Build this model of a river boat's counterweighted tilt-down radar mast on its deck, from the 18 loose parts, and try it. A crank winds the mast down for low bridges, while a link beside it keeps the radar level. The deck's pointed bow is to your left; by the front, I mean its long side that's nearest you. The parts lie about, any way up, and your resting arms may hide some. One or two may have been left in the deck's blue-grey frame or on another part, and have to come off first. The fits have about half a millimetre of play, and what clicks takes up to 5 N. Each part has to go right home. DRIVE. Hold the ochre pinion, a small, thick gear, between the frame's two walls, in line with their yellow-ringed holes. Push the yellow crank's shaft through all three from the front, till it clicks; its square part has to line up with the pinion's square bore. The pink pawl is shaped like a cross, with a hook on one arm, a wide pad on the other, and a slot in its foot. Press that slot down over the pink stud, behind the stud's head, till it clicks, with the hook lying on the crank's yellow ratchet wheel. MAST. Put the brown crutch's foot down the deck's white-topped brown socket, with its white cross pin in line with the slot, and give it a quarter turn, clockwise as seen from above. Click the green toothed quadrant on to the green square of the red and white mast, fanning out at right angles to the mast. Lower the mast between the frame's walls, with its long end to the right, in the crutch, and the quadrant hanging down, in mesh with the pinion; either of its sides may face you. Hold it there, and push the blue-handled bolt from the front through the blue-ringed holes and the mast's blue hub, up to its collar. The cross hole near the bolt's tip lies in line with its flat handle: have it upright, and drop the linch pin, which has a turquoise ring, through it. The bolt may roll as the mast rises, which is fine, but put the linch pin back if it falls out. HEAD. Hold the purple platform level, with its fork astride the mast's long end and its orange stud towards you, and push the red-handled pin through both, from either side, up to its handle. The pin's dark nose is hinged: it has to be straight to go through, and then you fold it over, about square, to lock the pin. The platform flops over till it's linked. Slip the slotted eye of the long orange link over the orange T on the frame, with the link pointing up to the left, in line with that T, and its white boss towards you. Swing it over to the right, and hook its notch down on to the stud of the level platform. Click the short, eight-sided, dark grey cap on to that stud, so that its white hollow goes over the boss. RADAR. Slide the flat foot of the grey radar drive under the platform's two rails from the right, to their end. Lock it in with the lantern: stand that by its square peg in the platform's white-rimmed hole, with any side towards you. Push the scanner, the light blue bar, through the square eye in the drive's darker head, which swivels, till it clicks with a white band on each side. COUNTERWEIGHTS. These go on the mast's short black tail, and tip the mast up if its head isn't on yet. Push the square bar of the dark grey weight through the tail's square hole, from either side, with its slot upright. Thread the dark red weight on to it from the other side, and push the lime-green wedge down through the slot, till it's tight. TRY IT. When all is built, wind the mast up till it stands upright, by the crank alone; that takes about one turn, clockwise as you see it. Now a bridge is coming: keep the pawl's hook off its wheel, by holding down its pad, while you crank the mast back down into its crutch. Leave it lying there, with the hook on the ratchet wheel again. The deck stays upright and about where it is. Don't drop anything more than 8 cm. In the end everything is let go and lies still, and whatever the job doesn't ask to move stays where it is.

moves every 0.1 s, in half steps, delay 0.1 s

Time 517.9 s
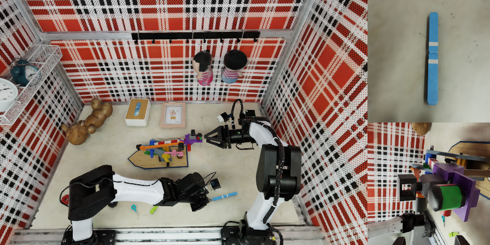C550 R523672369405530509531594516040 L528709319567572519526501404030

R491492495505498503500 L506496495
R492490494504498505500 L503498497
R493488495504498505500
R496486495
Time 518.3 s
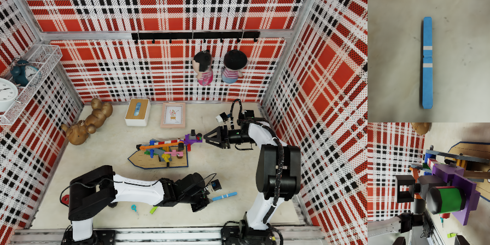C550 R522672368405529508530594517040 L529709319568571518524501403030

R497488497
R499492498
hold
hold
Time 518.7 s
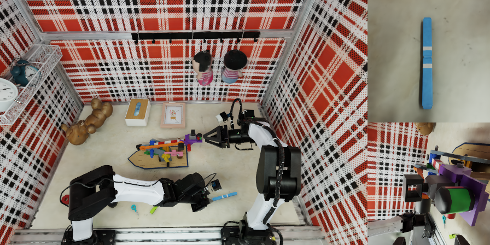C550 R522671368404527508529594518040 L529709319568571518524501403030

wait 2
L512502505500498497500
L522508508
L534520513
L544526515
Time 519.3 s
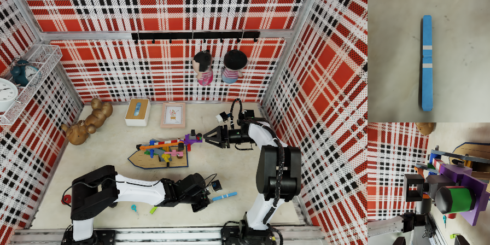C550 R522671368404527508528594518040 L530711319567572517524501403030

L544524515
L541522512
L536514512
L535508510
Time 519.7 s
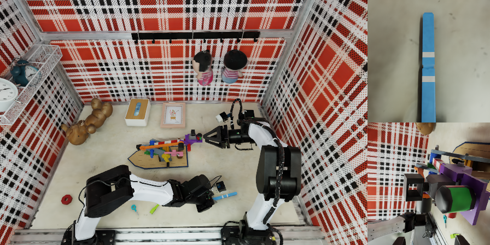C550 R522671368404527508528594518040 L535718320567573517524501403030

L529502510
L525500508
L517500504
L511500504
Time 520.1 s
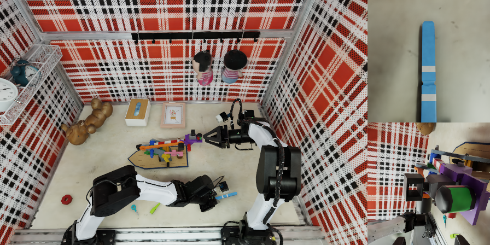C550 R522671368404527508528594518040 L538719321568571518524501403030

L507500502
L505500503
L505500503
L505500503
L505500503
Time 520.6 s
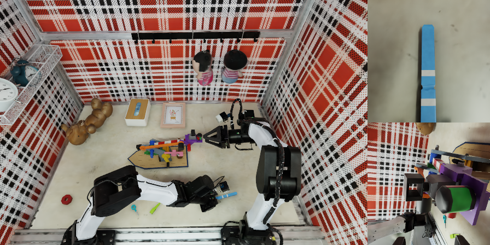C550 R522671368404527508528594518040 L539719322569571518524501403030

hold
hold
hold
L498500501498498501471
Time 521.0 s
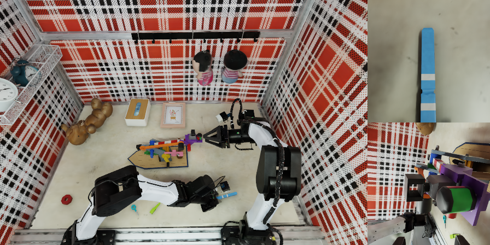C550 R522670368404527508528594518040 L539719322569570518524501403030

L500500500498498501471
L499500498498500501488
L499500498500500503491
L497500500500500503491
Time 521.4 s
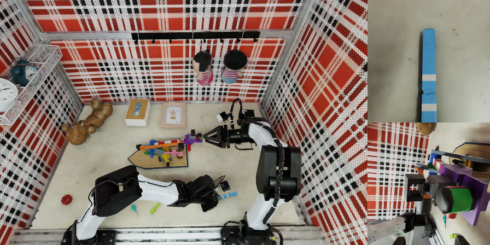C550 R522670368404527508528594518040 L540719322569570518525500403010

L497500500500500503491
hold
hold
hold
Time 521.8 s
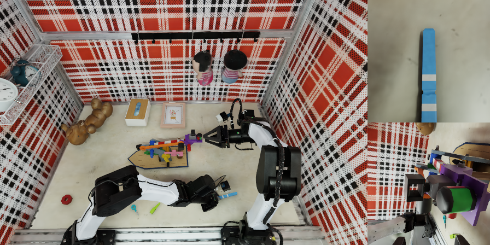C550 R522670368404527508528594518040 L540719322568571518525500403010

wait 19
L497492500
L497484500
L497466500
L500450500
L504442505
L508434509502500493491
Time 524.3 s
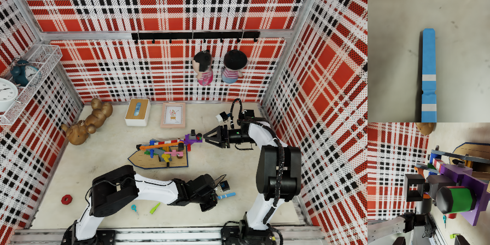C550 R522671368404527508528594518040 L537718321564575517525500403011

L513432515504500489491
L514428520506500485491
L515428521506500485491
L515428524507500484491
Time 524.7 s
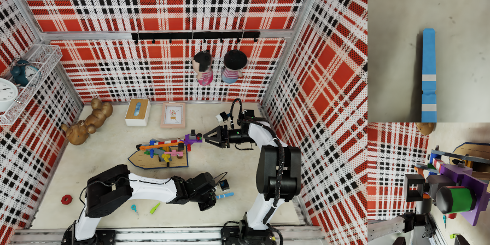C550 R522671368404527508528594518040 L535714320562577516525500403010

L513428528507500484491
L511426532507500484491
L510424534507502484491
L511424532507502484491
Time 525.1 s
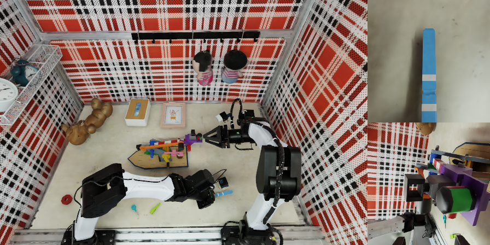C550 R522671368404527508528594518040 L533711322561577517525501403010

L510422531506502482491
L510424528506504482491
L508424525506504482491
L508424525506504482491
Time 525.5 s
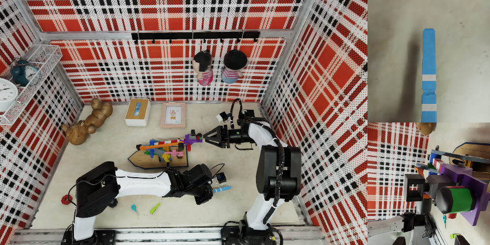C550 R522671368404527508528594518040 L531706324561578517526501403011

L508426525507504484491
L508426525507504484491
L506426526507504484491
L506426526506504482491
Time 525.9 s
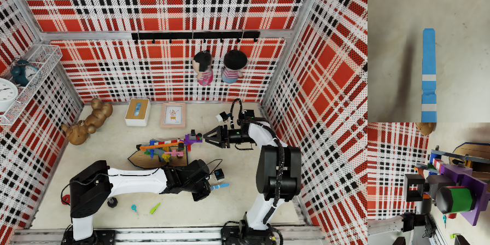C550 R522671368404527508528594518040 L528702326560578517525502403011

L503426526506504482491
L505426525506504482491
L505426525507504484491
L505426525507504484491
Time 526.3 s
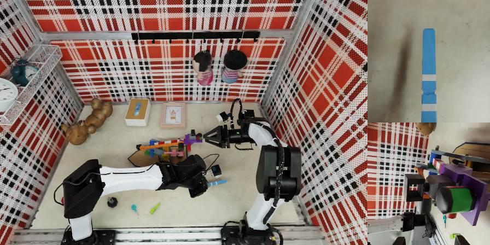C550 R522671368404527508528594518040 L525697328560578517525502403010

L504426523507504484491
L501426523507504484491
L501428523507504484491
L501428523507504484491
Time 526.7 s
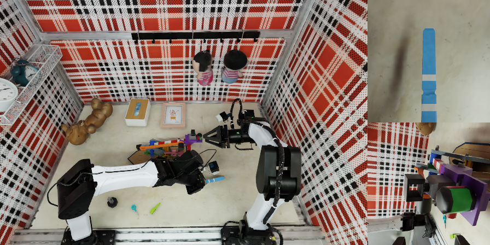C550 R522671368404527508528594518040 L522693329560578517525503403010

L501430523506504482491
L499430521507504484491
L498430523507506484491
L499428521507506484491
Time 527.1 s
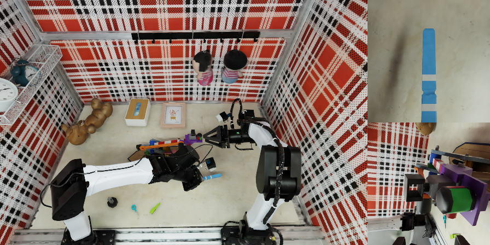C550 R522671368404527508528594518040 L519688331559579517525503403010

L499428521507506484491
L498430520507504484491
L495432519507504484491
L495432519507504484491
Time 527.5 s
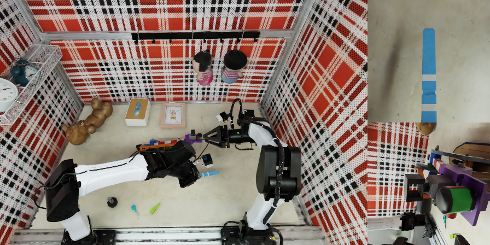C550 R522671368404527508528594518040 L516684332559579517524503403010

L495434519507506484491
L495432519508506485491
L494434518508506485491
L494434518508506485491
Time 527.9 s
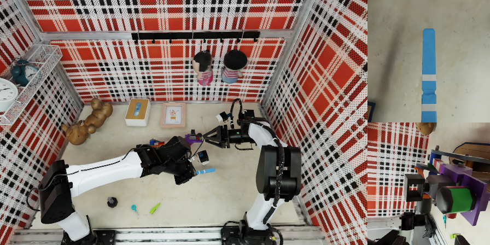C550 R522671368404527508528594518040 L512681333559579517524503403010

L493434516508506485491
L491436518508506485491
L491436518508506485491
L491436518508506485491
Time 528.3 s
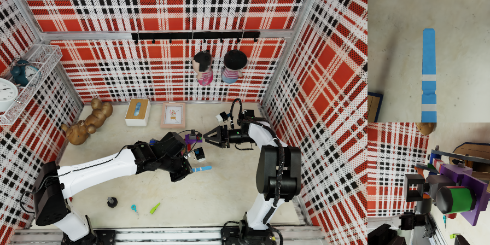C550 R522671368404527508528594518040 L507677334558580517523504403010

L492438515508506485491
L492438515508506485491
L489440515507506486491
L490438516507506486491
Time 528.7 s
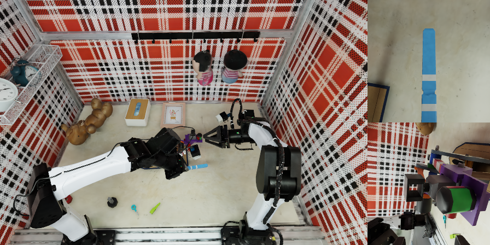C550 R522671368404527508528594518040 L503673335558580516522504403010

L489440515508506488491
L487442513510506487491
L487444513508508488491
L487444513508508488491
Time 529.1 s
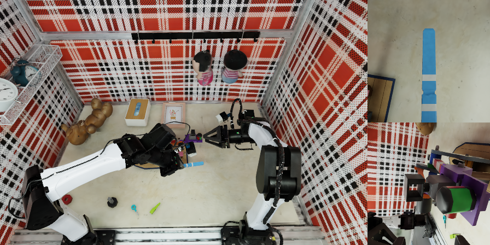C550 R522671368404527508528594518040 L499670335557581516521505402010

L486444514508508488491
L486446512508508488491
L485446513508508488491
L486446512509508490491
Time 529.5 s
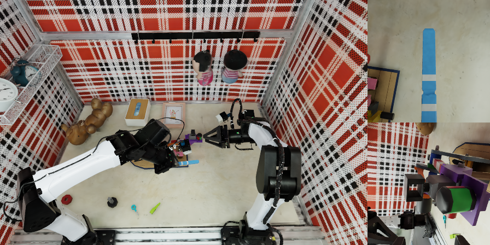C550 R522671368404527508528594518040 L495667336556582515520505402010

L485448513509508490491
L483450511508508491491
L482452513508508491491
L483452511508508491491
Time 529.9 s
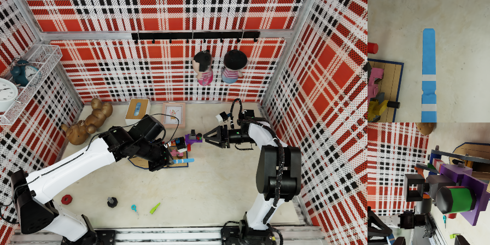C550 R522671368404527508528594518040 L489664337554583515518506402010

L483454511508510491491
L483454511508510491491
L483456514506512492491
L482458515506512492491
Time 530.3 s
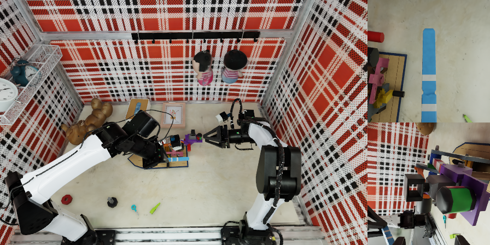C550 R522671368404527508528594518040 L484661338552584514516506401010

L482460515508512494491
L483466517506512495491
L485472520505514493491
L486474524503514495491
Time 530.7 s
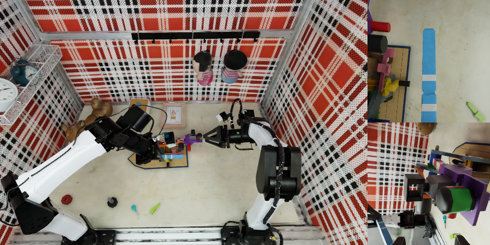C550 R522671368404527508528594518040 L479658339550585513512507401010

L491482530502514493491
L497488534501514494491
L502494537501514492491
L506494539501514489491
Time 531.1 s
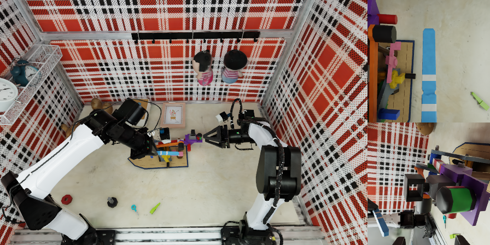C550 R522671368404527508528594518040 L475657343549587510509506401010

L510494541503512487491
L515492543503512485491
L519492544504510483491
L520492546505508481491
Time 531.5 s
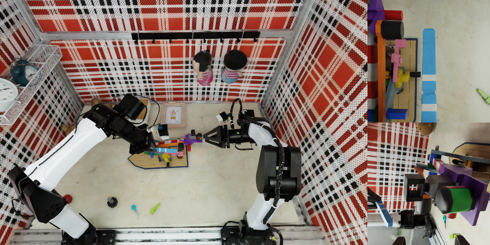C550 R522671368404527508528594518040 L474658347550586507506504400010

L523492546505508481491
L525492549506506479491
L526488541507506481491
L524486532509506482491
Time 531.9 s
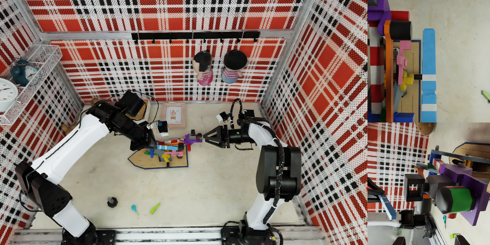C550 R522671368404527508528594518040 L474660351552585505505502400010

L522482526510506484491
L522480526510504484491
L519482526508504485491
L519482526508502485491
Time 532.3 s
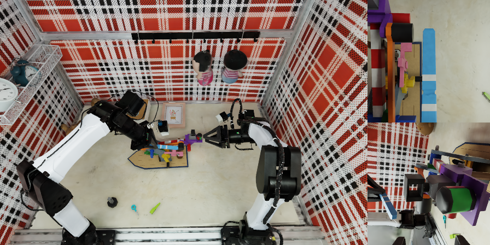C550 R522671368404527508528594518040 L475660351553585504504503400010

L516484523508502488491
L513490515505502491491
L509494508503502495491
L504498505
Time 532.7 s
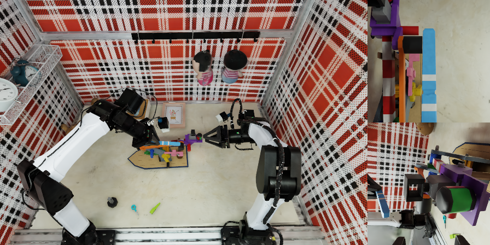C550 R522671368404527508528594518040 L477658354558581507503506400010

hold
hold
L499504508499500498491
L501508517
L503510526499500496491
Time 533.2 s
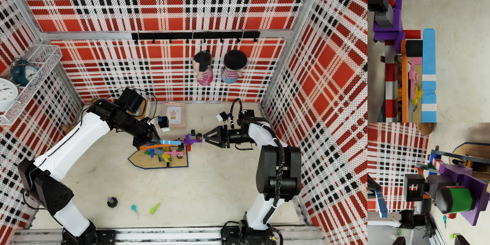C550 R522671368404527508528594518040 L477658355559581507503506400010

L506510526501500494491
L508508525501500492491
L509506524501500492491
L509508524501500492491
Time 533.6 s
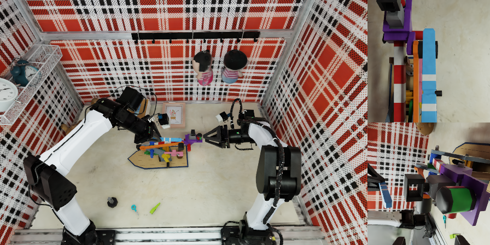C550 R522671368404527508528594518040 L478659360561579507504506400010

L509512524499500493491
L509510524502500493491
L509512524502500493491
L509512524502500493491
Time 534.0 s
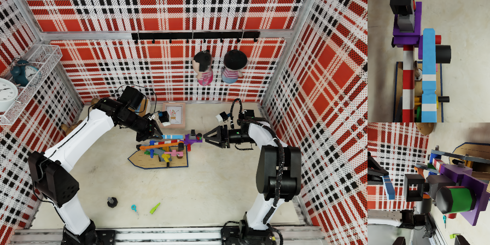C550 R522671368404527508528594518040 L479661364564576508505506400010

L509514524499500493491
L508518522
L509520521498500494491
L511516519
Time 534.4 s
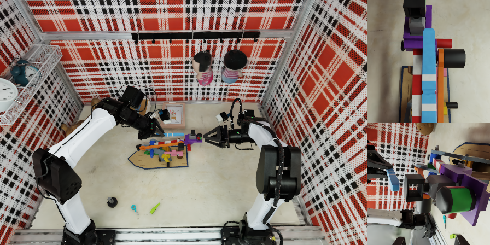C550 R522671368404527508528594518040 L480664368566575508505506400010

L512514521501500494491
L514514517
L517514514501502494491
L522508511
